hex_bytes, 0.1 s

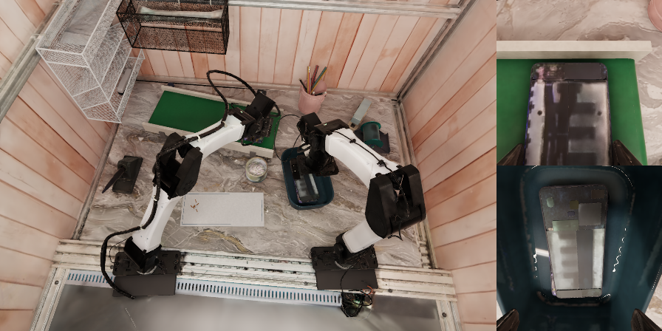R 205 845 404, 1 100 -1, 99 0 14, 93. L 36 866 624, 15 80 58, 97 1 -25, 70. Camera 942, 0 89 46, 100 0 0

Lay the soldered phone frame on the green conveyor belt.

8008008008008008000147E37FA82180080080063E
